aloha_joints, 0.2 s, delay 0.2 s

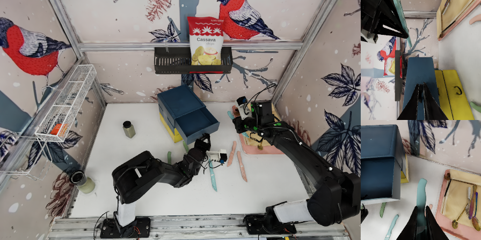R joints 15 80 68 -28 -3 -4, 395 -192 234, 71 26 -65, 34 -94 0, 17. L joints -56 106 45 60 -29 90, 337 -56 189, 89 -45 -3, -2 2 -100, 7. Camera -133 85 883, 64 -2 -77, -2 -100 1
[-0.979, 1.854, 0.792, 1.047, -0.514, 1.571, 0.07, 0.266, 1.393, 1.186, -0.497, -0.059, -0.071, 0.18]

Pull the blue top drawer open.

[-1.104, 1.826, 0.758, 1.054, -0.614, 1.568, 0.00, 0.266, 1.393, 1.186, -0.497, -0.059, -0.071, 0.00]
